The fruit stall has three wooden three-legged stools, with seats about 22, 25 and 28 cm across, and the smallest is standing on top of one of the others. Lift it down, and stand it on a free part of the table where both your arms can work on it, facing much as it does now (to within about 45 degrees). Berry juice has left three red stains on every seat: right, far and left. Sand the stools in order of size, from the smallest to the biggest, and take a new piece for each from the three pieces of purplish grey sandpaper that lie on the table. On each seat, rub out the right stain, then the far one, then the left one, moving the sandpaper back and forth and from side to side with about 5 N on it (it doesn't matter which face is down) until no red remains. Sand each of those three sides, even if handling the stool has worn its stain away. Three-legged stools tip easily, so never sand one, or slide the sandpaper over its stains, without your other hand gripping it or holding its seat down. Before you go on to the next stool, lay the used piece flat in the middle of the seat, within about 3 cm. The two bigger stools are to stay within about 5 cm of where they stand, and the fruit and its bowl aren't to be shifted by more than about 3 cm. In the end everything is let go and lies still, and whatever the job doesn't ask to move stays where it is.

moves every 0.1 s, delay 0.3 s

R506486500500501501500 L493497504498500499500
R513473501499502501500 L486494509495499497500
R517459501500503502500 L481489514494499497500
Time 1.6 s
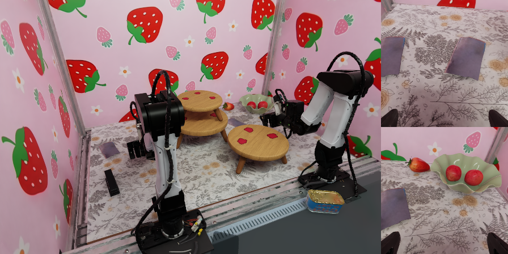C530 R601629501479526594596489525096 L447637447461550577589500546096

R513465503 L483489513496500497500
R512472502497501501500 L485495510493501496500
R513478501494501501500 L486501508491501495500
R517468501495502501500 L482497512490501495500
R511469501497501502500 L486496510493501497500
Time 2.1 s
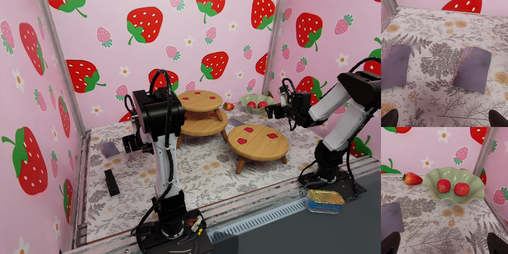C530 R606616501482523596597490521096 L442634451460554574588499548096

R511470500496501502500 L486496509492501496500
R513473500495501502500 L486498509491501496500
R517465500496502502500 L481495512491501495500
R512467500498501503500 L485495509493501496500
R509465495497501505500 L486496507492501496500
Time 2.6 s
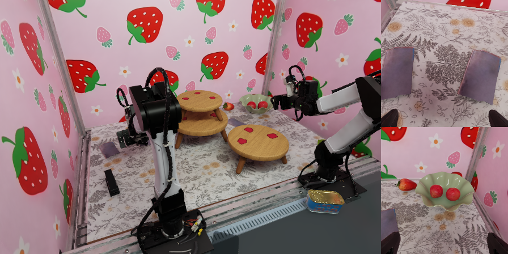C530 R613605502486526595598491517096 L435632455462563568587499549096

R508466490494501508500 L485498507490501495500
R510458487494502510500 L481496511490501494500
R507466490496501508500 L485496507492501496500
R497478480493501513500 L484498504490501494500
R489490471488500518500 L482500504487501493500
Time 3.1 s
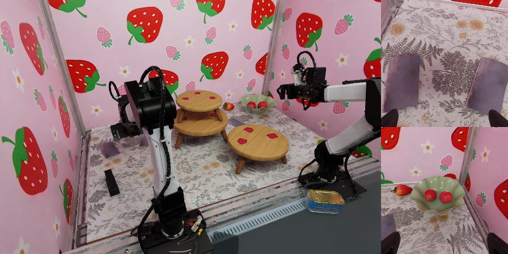C530 R618590501488528595599496514096 L428628461464570562586499551096

R482492463486500523500 L475501507486500491500
R477489460487500526500 L475502503485500491500
R474494459486500527500 L480509495483500490500
R475500459485500527500 L484514490482500489500
R475500459484501527500 L488518486481501488500
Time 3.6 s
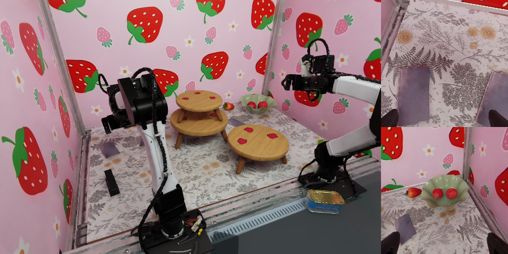C530 R615583491483535592598517512096 L417625466468578554585499553096

R475498458485502527500 L489519483482500488500
R483496470489502520500 L496516484486501491500
R484496472491502516500 L498514484487501491495
R482495473492502514500 L498512485488501492495
R476494470492500514500 L494511489489501493500
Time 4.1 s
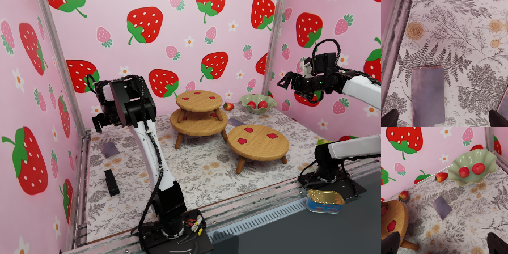C530 R603584475467543584587547511096 L409629465475589538583500555096

R486491478495502511500 L496510488491500494500
R492490484497503508500 L497510487491500494500
R493490488499503506500 L499509488492500494500
R489490487500501505500 L497507491493501495500
R492489489501501505500 L497507491493501495500
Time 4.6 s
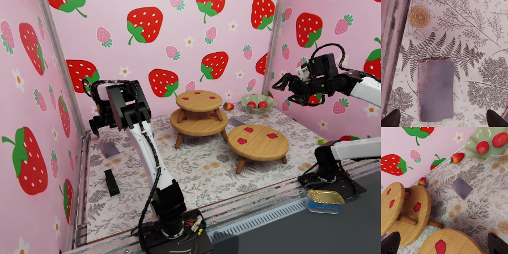C530 R595585466458546578580559508096 L407632462480594529583500556092

R495488492502503504500 L498507491494501496500
R498488495502503504500 L500506491494500496500
R498488496502503503500 L501506491495500496500
R499488497502503503500 L499505492495500497500
R498489496502502503500 L498506492495500497500
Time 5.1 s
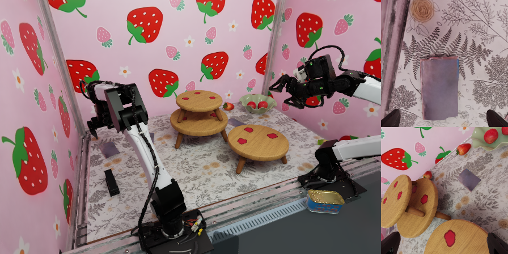C530 R589586460453547575578562510096 L405633461483595524583500556092

R497489496501502503500 L498506492495500497500
R499489498501502502500 L498506492496500497500
R501490500502502502500 L499505492496501498500
R503490502502503501500 L500504493497501498500
R503491502502502501500 L500503494497501498500
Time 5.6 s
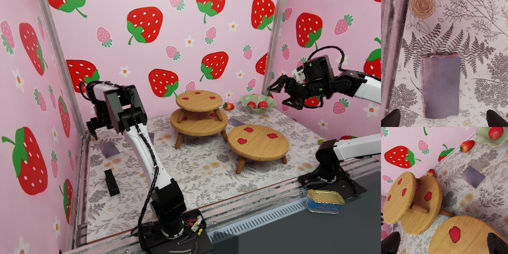C530 R586585458452546574577564510096 L405634461485596522583500556092

R503492501502502501500 L500503494497501498500
R502492501 L500503495
R502492501 L500503496
R501493500 L501502498
R501497500
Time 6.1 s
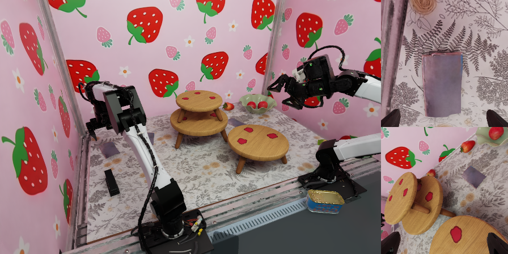C530 R587584459452546575577564510096 L405634460486597520583500556092

hold
hold
hold
R485501499500502506500
R470500498500504512500
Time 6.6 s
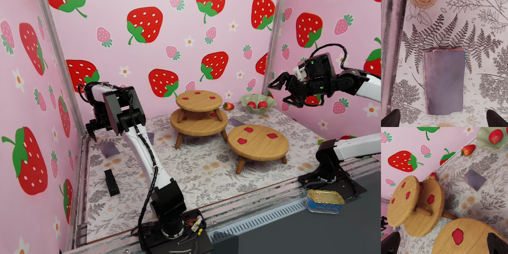C530 R587582459453544576576564510096 L405635459487597519583500555091

R466501499500505514500
R464503504500510517492
R464500506501512519492
R467497506502511519495
R466497506502512521495
R465498506502512523500
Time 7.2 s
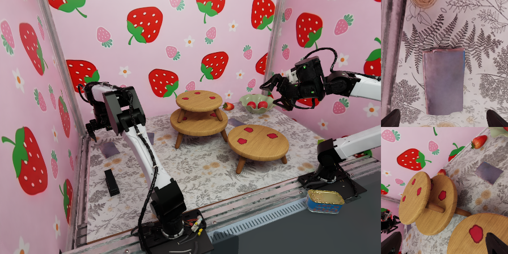C530 R574583456448539576568573508089 L405635459487597519583500555091

R467499504502510521500
R466503503502510521500
R465504503502510522500
R468503502502509522500
R468508502501509522492
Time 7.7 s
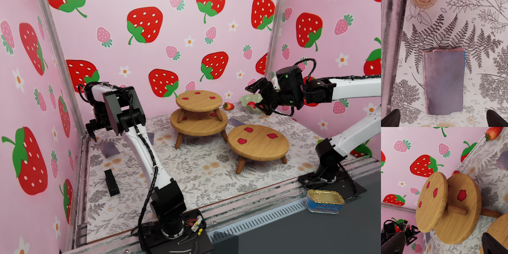C530 R558586456450529581554584503085 L405635459487597519583500555091

R468510501501509523492
R469512500501509522495
R469515500501509521495
R471515500502508522495
R472513500502508521500
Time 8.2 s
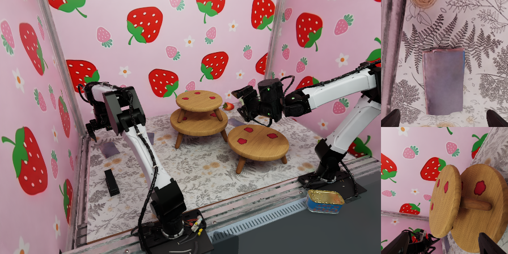C530 R542591455452518586535594500077 L405635459487597519583500555091

R481505500501506518500
R484499500501505517500
R485494501501505517500
R484499501501504514500
R486504500501503510500
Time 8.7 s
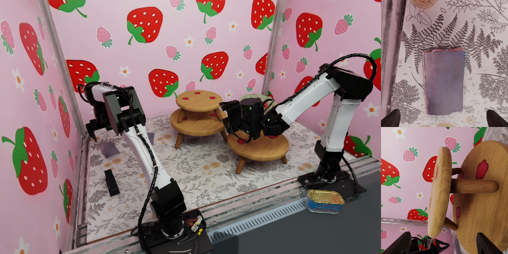C530 R532600455457509590519598499073 L405635459487597519583500555091

R490503499501502508500
R491501499501502508500
R492502499501501506500
R492504499500501505500
R492505499500501504500
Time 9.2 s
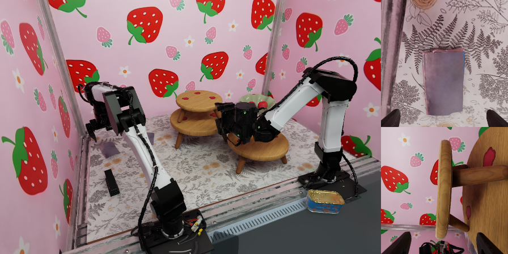C530 R526601455460502592506600500073 L405635459487597519583500555091

R492505499500500503500
R494505499
R496504499
R498503499
R498503499
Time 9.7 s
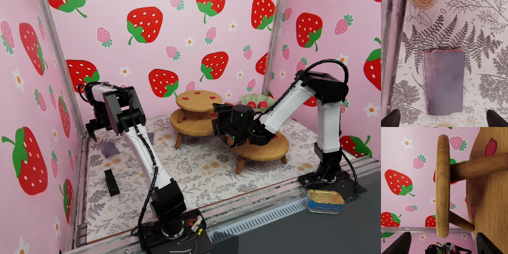C530 R524602455462500592500600500073 L405635459487597519583500555091

R498504499
R498505499
R498505499
R498504499
R498502499
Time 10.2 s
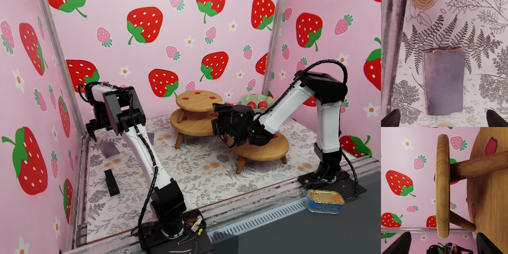C530 R524601455462500593499600500073 L405635459487597519583500555091

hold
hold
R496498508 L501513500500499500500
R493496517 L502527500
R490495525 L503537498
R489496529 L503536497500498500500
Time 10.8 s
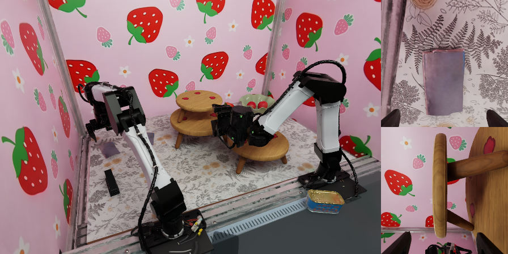C530 R523602455462500592499600500073 L404635459486597520583500555091

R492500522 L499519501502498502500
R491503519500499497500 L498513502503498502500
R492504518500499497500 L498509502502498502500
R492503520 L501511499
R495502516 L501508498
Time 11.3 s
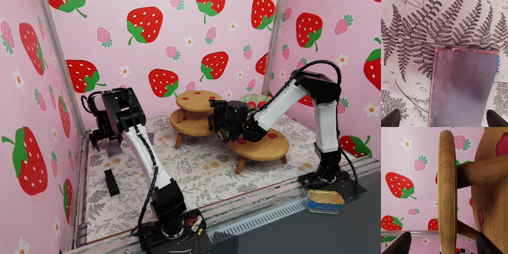C530 R520600462462499592497600500073 L405648458487597519583500556091

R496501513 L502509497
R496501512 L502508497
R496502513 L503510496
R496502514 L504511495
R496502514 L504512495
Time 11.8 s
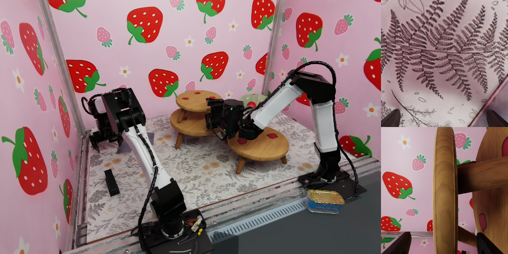C530 R517600466461499592497600500073 L405650459486597520582500557091

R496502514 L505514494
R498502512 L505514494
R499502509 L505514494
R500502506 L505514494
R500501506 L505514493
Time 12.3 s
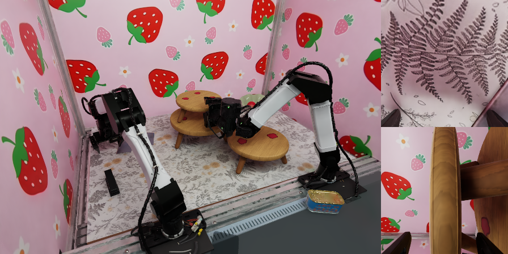C530 R516600470461499592498600500073 L405651459485597521582500557091

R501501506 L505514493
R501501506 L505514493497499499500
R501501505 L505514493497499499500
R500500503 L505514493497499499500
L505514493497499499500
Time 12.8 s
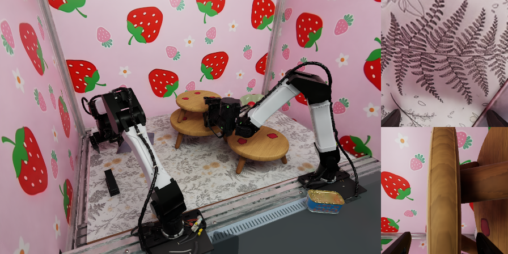C530 R516601471461500592499600500073 L404651460485596522582500557091

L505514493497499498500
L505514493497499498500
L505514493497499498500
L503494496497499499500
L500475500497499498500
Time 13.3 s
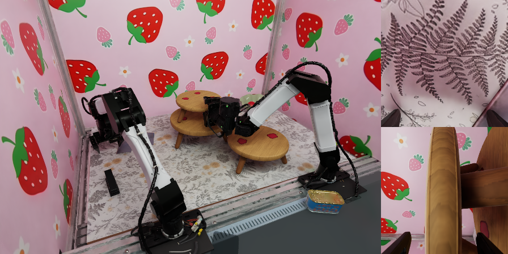C530 R516601471461500592500600500073 L404651460485596522582500557091

L504463501497503499500
L510458500497506499500
L525478493494513497500
L533489491493519496500
L535491494495522497500
L535488496497524499500
L532484496498523500500
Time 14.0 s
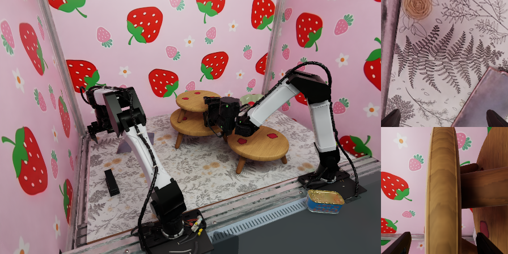C530 R516601471461500592500600500073 L406640463487597522587500550091

L528482497500522500500
L523482498500519500500
L517486495500513500500
L516488495500511500500
L516488494500510500500
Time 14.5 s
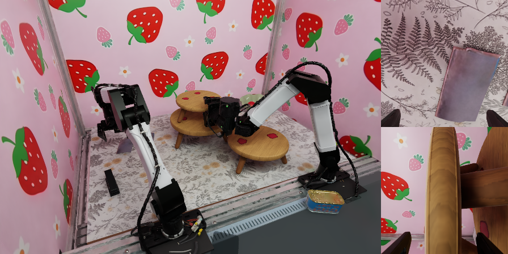C530 R516601471461500592500600500073 L415639464493597523596500527091

L516486496500511500500
L516485497501511500500
L516486497501511500500
L515486496501509500500
L512487495500507500500
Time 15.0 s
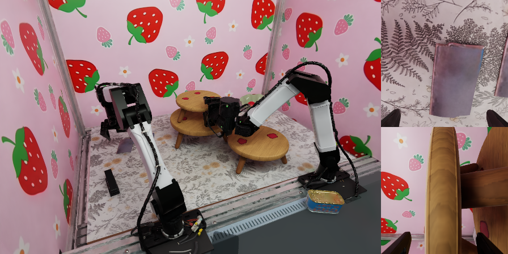C530 R516601471461500592500600500073 L419639464496597523599500516091

L509487495500505500500
L508488495500503499500
L507488494
L507488495
L506489496
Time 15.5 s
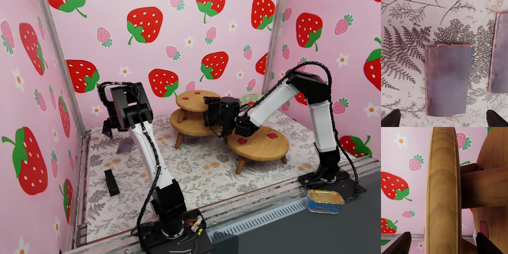C530 R516601471461500592500600500073 L421638464497597523599500510091

L505492497
L504498497
L502504498
L501505498
L500504499
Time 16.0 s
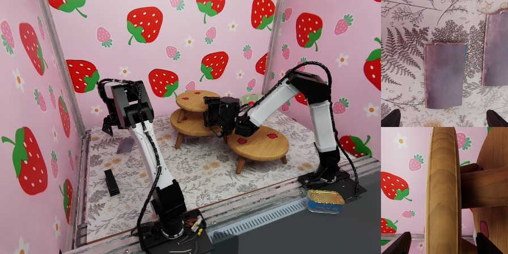C530 R516601471461500592500600500073 L422634463498597525600500508091

L499503500
L499503501
L499502501
L499501501
L499502501
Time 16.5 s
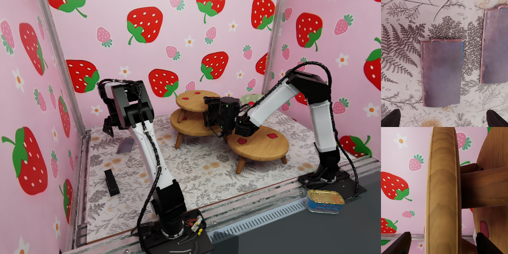C530 R516601471461500592500600500073 L423635463499597523600499508091

L499502501
L499501501
L499501501
L499501501
L499501501
L499501501
L499501501
L499501501
L499501501
L497514506
L496526511500501501500
L497526511
L498532509
L499530506
L499526504
L500526501
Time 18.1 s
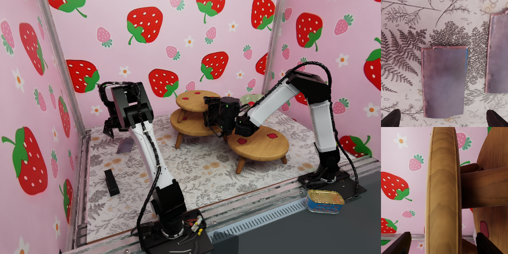C530 R516601471461500592500600500073 L422640465498597524600500508091

L501525500
L501524499
L501520499
L502519499
L502519498
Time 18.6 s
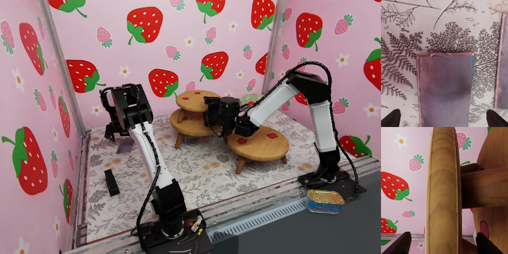C530 R516601471461500592500600500073 L422646467498597525600500508091

L502520497
L502521496
L502520497
L502517497
L502514497
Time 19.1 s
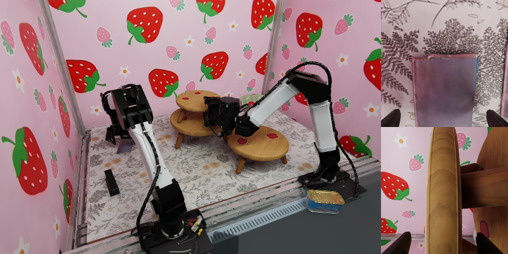C530 R516601471461500592500600500073 L422649467497597525600501507091

L502512497
L502512497
L502512496
L502512496
L503511496
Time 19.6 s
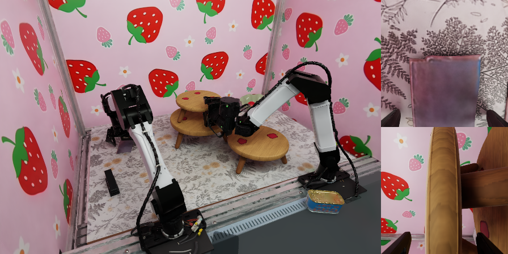C530 R516601471461500592500600500073 L421651467497597526600501507091

L502508497
L502507497
L502507497
R501501500500500500468 L501505499
R500500500500500500468 L500502500498500499500
R500500500500500500460 L500502500498500499466
R501501500500500500460 L500502500499500499466
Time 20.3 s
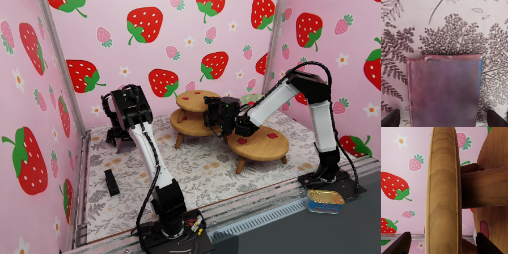C530 R516601471461500592500600500058 L422652467498597525600500507091

R500501500500500500470 L499502499499500500482
R500500500500500500482 L499502498498500499491
R501500500500500500482 L499502498498500500491
R501500500500500500482 L499502498498500500491
L500493498
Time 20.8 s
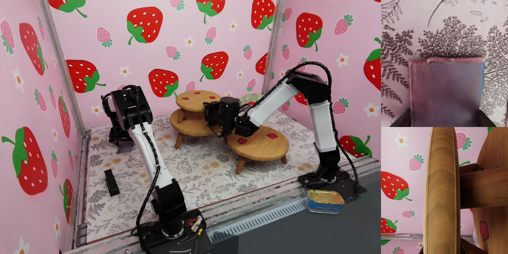C530 R516601471461500592500600500019 L422652467498597525600500507068

L499486498
L499480498
L499477499
L499477499
L499479499
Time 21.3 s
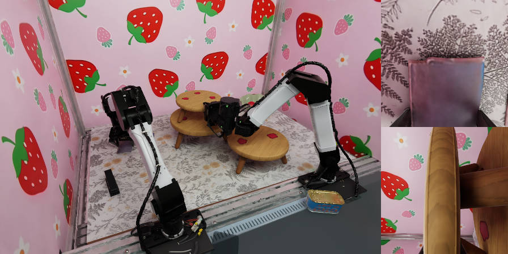C530 R516601471461500592500600500019 L422651467499597523600499507068

L499479499
L499478500
L499478500
L499479500
L498480501
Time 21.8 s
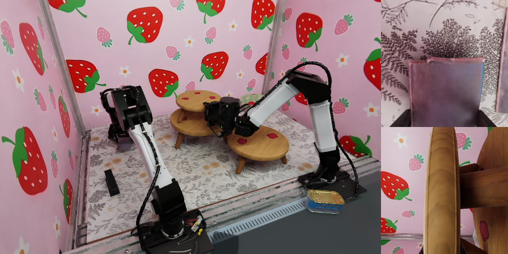C530 R516601471461500592500600500019 L422647467500597522600498507068

L498482501
L498484501
L498485501
L498485501
L498485502503500502490
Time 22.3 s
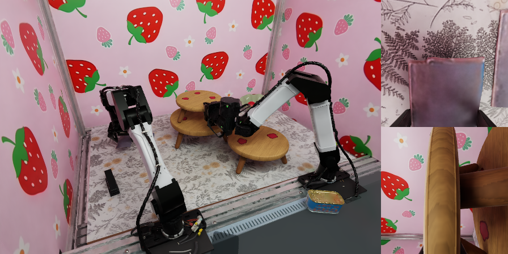C530 R516601471461500592500600500019 L422645467500598522600498507068

L498485502503500502490
L498486502503500502490
L498486502503500502490
L498486502503500502490
L498488502
L499493501
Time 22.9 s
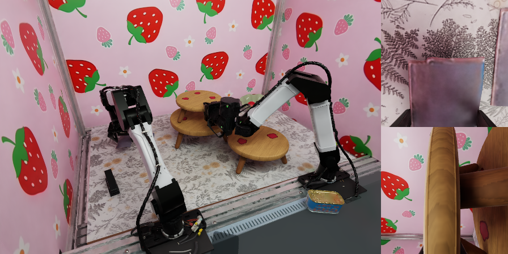C530 R516601471461500592500600500019 L422644466500598522600498507068

hold
L500503500
L500503500
L500503500
L500503500
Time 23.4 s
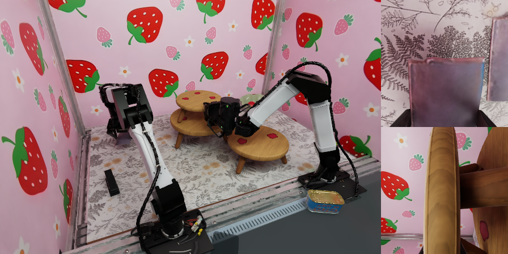C530 R516601471461500592500600500019 L422640467498597525600500507068

L500503500
L500503500
L500503500
L500503500
L500503500
L500503500
L500503500
L500503499
R500490500501500504490 L501503499
R500480500501500508490 L501503499
R501466500503500510490 L502497493499501499490
R501451499504500513490 L503491487
R501443499504500514490 L504487485
R497432495505499515490 L505475482500502500490
R493420491507497516490 L503466479
R492422492507497517490 L502472483
R495426493507498519490 L502482487
